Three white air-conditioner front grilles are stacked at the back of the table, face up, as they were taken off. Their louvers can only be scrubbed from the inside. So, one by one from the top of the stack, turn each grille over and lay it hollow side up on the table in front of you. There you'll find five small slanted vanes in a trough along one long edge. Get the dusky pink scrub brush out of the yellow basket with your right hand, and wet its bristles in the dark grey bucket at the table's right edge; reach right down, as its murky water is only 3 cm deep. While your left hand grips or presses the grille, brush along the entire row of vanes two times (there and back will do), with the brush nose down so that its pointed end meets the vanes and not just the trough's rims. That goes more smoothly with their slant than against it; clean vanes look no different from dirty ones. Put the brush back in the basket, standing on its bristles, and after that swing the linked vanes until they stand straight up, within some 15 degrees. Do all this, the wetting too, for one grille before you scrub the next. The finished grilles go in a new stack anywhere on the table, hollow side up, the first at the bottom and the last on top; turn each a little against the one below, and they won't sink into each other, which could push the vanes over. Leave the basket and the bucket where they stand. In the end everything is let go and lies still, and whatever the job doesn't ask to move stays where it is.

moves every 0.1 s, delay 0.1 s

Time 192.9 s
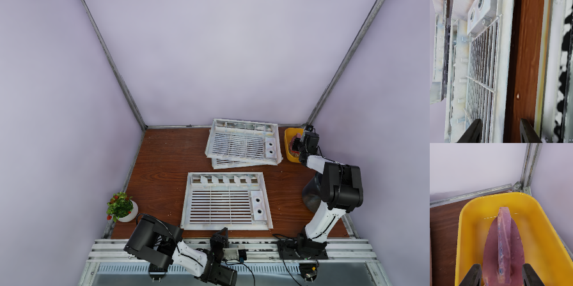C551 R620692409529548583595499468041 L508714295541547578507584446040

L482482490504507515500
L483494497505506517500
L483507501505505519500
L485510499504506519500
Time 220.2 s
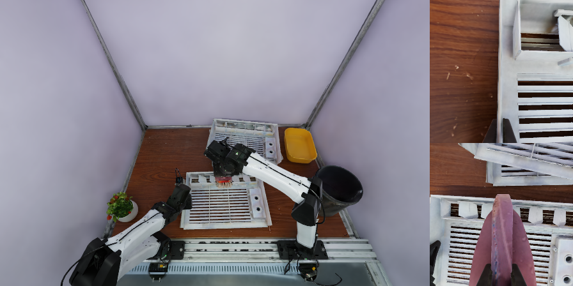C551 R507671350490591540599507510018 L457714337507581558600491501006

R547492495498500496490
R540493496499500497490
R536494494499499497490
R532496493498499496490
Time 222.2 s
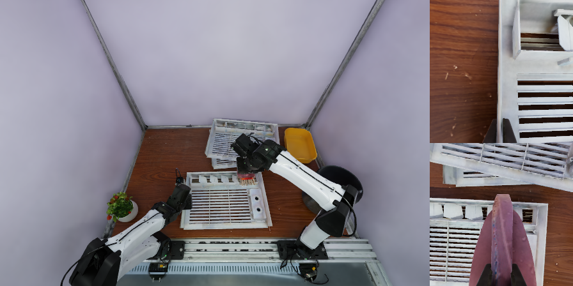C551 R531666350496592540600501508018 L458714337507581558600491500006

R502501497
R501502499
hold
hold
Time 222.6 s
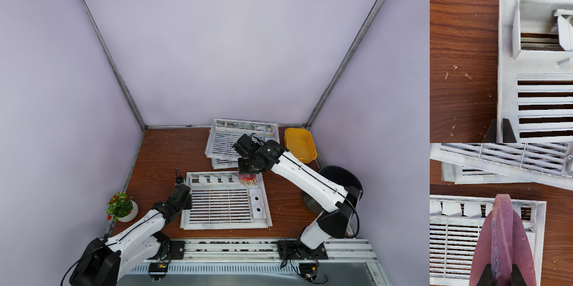C551 R532666349496592539600501508018 L458714337507581558600491500006

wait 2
R504512502500508496490
R508523503500515493490
R512533504501521489490
R513539506501525487490
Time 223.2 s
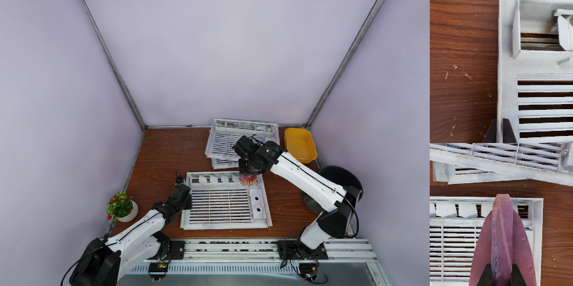C551 R534670349503592538600497499018 L458714337508581558600491500006

R509544505502522488490
R507544505502518490490
R499538504503512494490
R489530507505507497490
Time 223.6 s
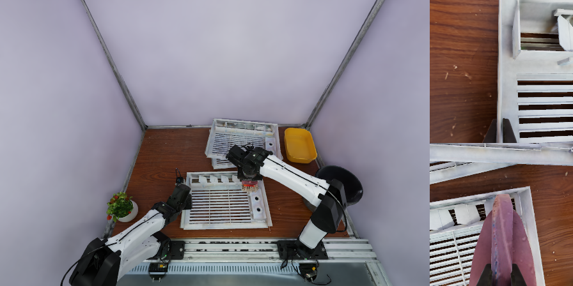C551 R537682348518592534598487483018 L458714337508581558600491500006

R474519507505504499490
R463511506505502499490
R457505505504501499490
R452502503
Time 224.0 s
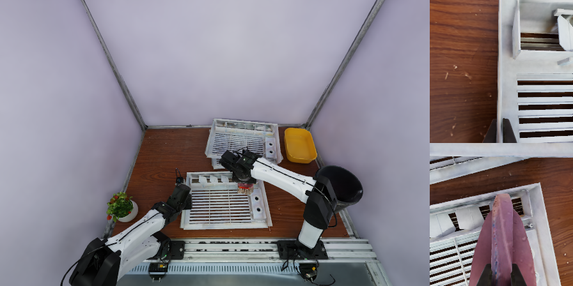C551 R532688349525590535596481480018 L458714337507581558600491500006

R444502503502500506490
R438504503502498509490
R435507500501496512490
R444507497500494509490
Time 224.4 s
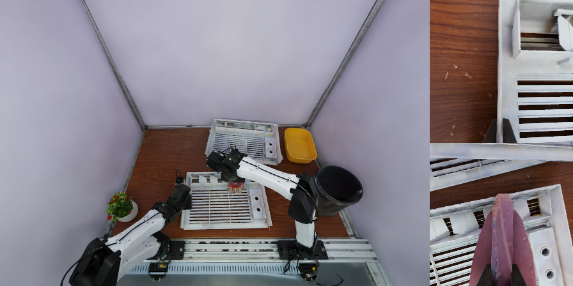C551 R516687350520590538597486483018 L458714336507581558600491500006

R450504497499493508490
R442506497499491511490
R437509495498489511490
R444508496499489508490
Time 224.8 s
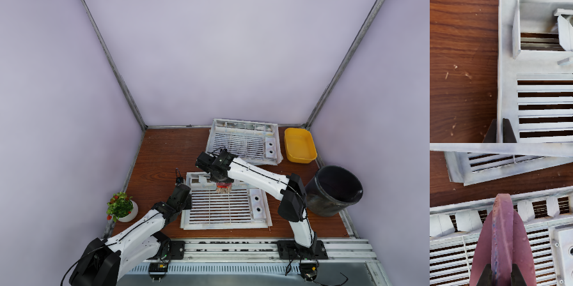C551 R503687350510591539599493490018 L458714336507581558600491500006

R447506498499488509490
R437508498499486513490
R433512496499483515490
R442512497500481513490
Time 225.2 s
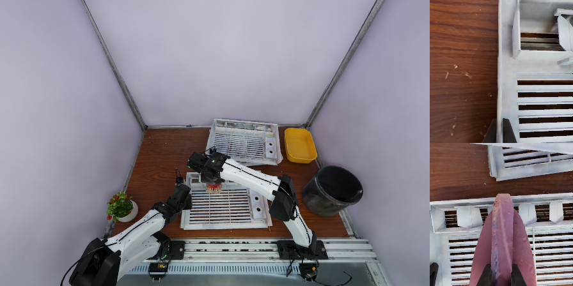C551 R491687350500592540600500501018 L458714336507581558600491500006

R452505500500482514490
R448502501499482518490
R448487500499486519490
R448472500498490520490
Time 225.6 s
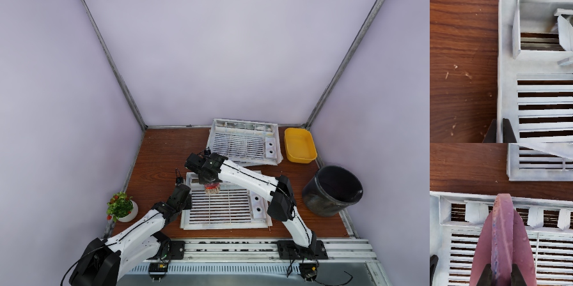C551 R491686350498592539599497512018 L458714336507581558600491500006

R456453500499489523490
R479444500500488518490
R513460496501494506490
R530464495503501501490
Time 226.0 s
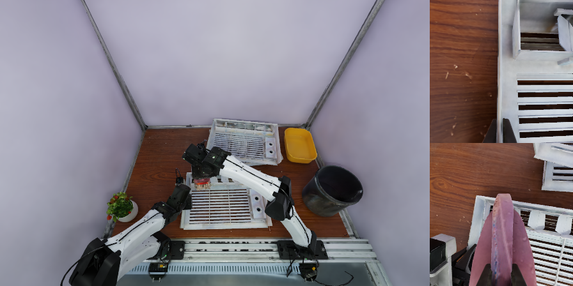C551 R481675350477590536596516522018 L458714336507581558600491500006

R539465496506507500490
R543472495508512497490
R543480498508515495490
R539487500508516494490
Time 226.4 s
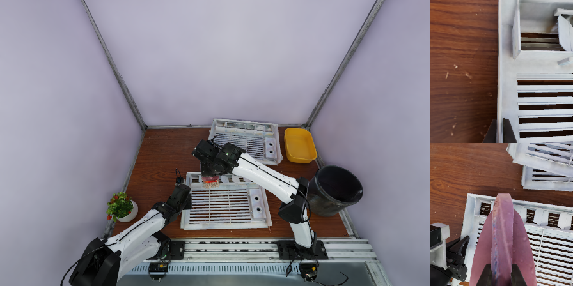C551 R494665347482589541598513516018 L458714336507581558600491500006

R528491502507513496490
R524492502507512497490
R522490503507511497490
R522489502506510498490
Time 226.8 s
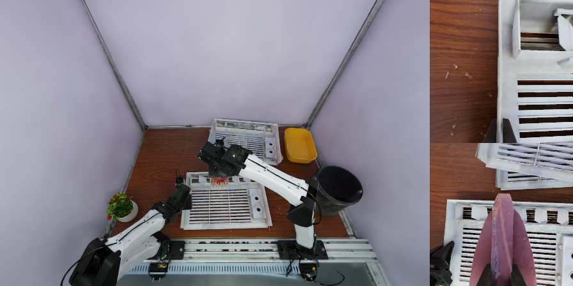C551 R502665347491588546600507506018 L458714336507581558600491500006

R520488502506509498490
R518490501506508498490
R515490501506508498490
R514492502505507498490
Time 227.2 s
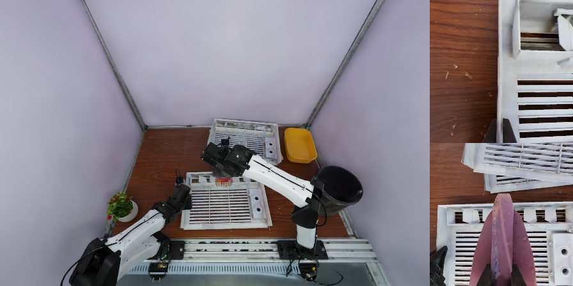C551 R507663347496587549600505500018 L458714336507581558600491500006

R513492502505507498490
R514492501505506498490
R513492501505505499490
R510492501505504499490
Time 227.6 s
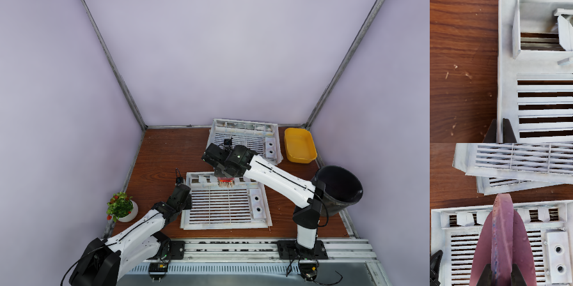C551 R509663347499587550600503496018 L458714336507581558600491500006

R506492502504504500490
R504493503504503500490
R503493503504503500490
R503493503504503500490
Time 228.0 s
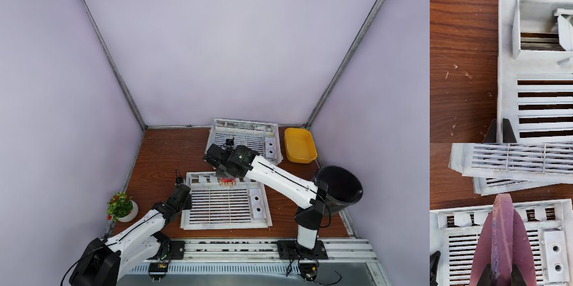C551 R511662347500586550600503495018 L458714336507581558600491500006

R502494502503502500490
R501495501
R500495500
R499495500
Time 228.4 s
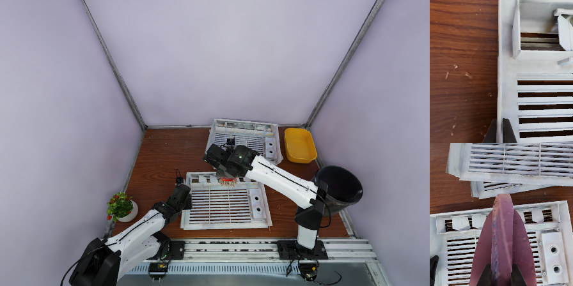C551 R512662347502585552600502493018 L458714336507581558600491500006

R498496500
R498497499
R499499499
hold
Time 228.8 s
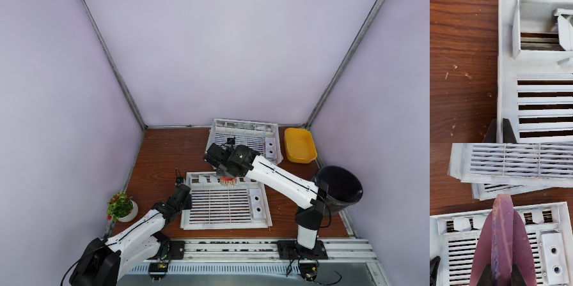C551 R511661347501585553600503493018 L458714337507581558600491500006

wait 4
R513500506502501499490
R527499512503502499490
R539499517504503499490
R531499518504502499490
R528500520505502499490
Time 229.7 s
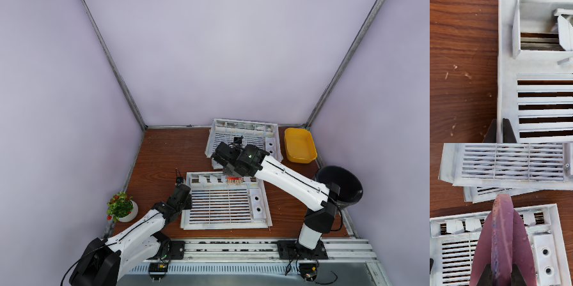C551 R522659349503584555599503490018 L458714337507581558600491500006

R527503521505501498490
R534506522505501497490
R526504519504501498490
R526501519505501499490
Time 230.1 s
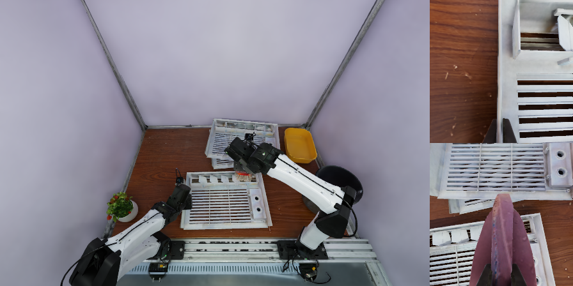C551 R533659354506582558599502487018 L458714337507581558600491500006

R527501521506501499490
R534504523505501498490
R526503520504501498490
R524501520505500499490
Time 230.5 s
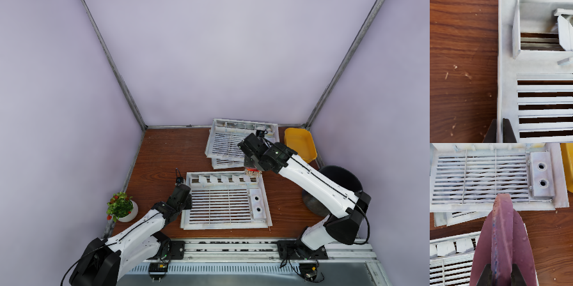C551 R544658358509579561599502483018 L458714337507581558600491500006

R526502520505499499490
R533504522505500498490
R524503519504500499490
R520502519504499500490
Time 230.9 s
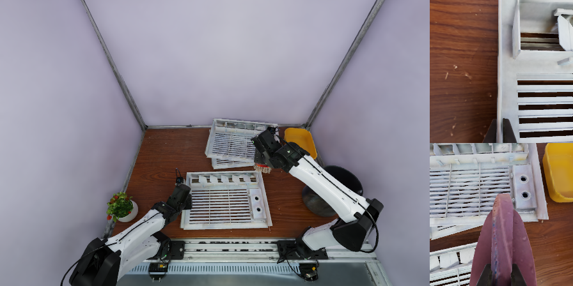C551 R555657363514575564598500479018 L458714337507581558600491500006

R522503521504498501490
R530504523504499500490
R523503520504499501490
R519501520505497501490
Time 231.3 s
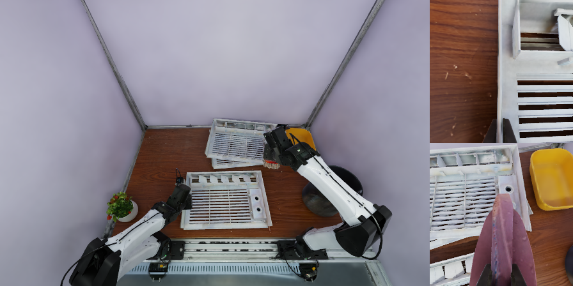C551 R566657367517573566597499476018 L458714337507581558600491500006

R521502523505497501490
R529502526505498501490
R521502522504498501490
R517502524505497501490
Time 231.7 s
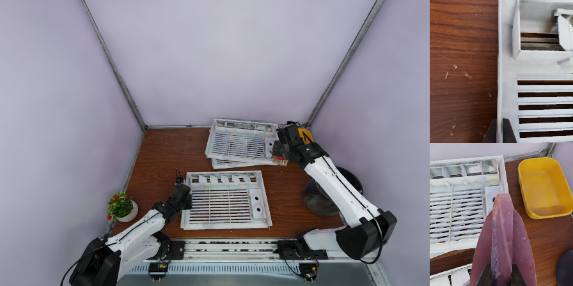C551 R575657371519571568597499474018 L458714337507581558600491500006

R519502527506496501490
R525503530507497501490
R530503534507499500490
R527504537507498500490
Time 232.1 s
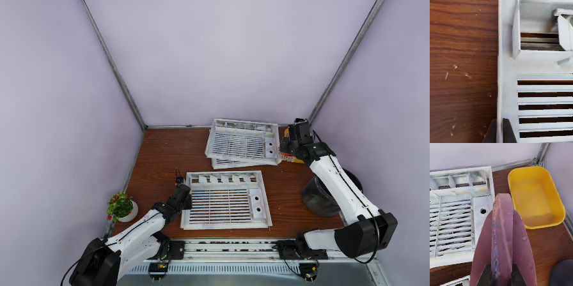C551 R585657375521568570596499472018 L458714337507581558600491500006

R523506539507497500490
R524510542506497500490
R524510544507497501490
R523509543507497501490
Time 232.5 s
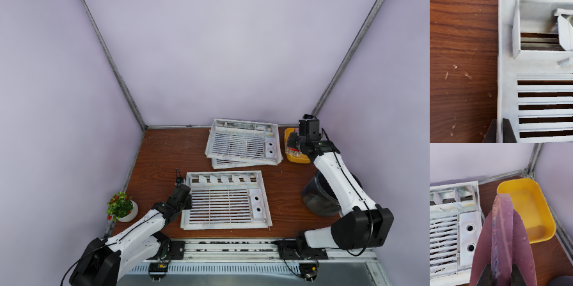C551 R595657383524565572595499469018 L458714337507581558600491500006

R523506544508497500490
R524503545509497500490
R523499545510497500490
R525495546511498500490
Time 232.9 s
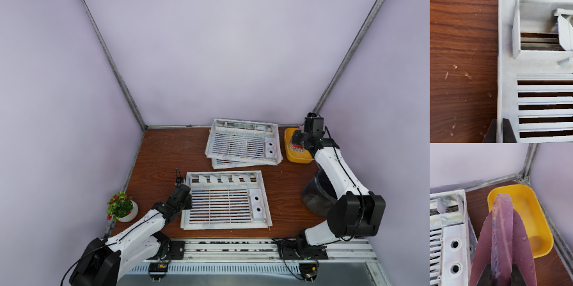C551 R605662391527564572594498467018 L458714337507581558600491500006

R527494547512498500490
R526495545512498500490
R527501545511498499490
R526506545511498499490
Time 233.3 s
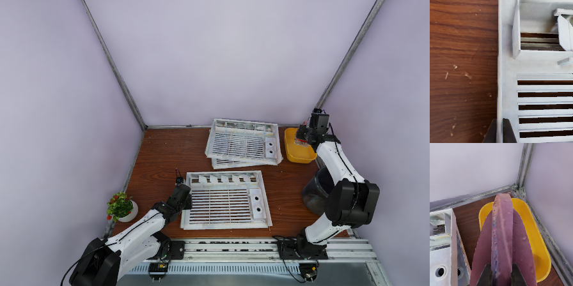C551 R615664402529560575593500463018 L458714337507581558600491500006

R522506541510497499490
R516516534509497500490
R509525527509496500490
R504524522508496500490
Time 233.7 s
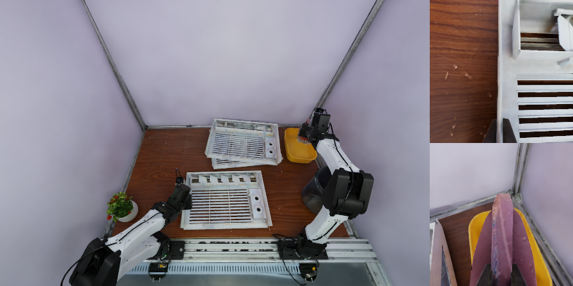C551 R621668409531556577592500462018 L458714337507581558600491500006

R502536518506496500490
R503544517505497500490
R502539516505497500490
R502542515504497501490
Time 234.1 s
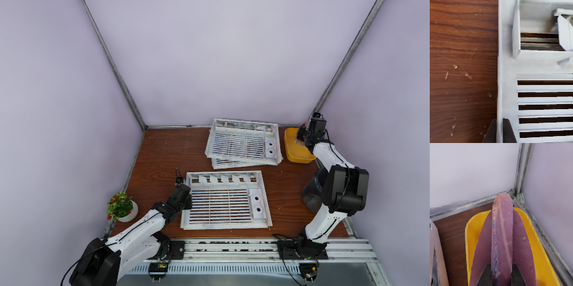C551 R621678410531555577593500462018 L458714337507581558600491500006

R502541515505496500490
R502535514506496500490
R502537513505497500490
R502534512505497501490
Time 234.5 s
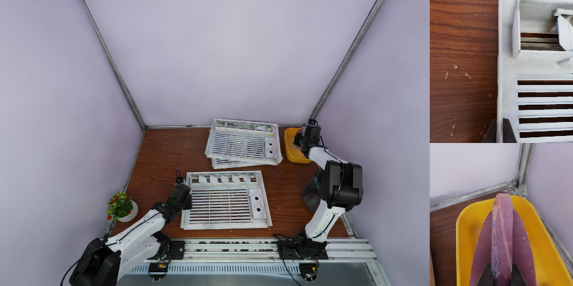C551 R622690412531556577593500463018 L458714337507581558600491500006

R502531512506497501490
R501526510505497501490
R501523508505497501490
R501521508504497501490
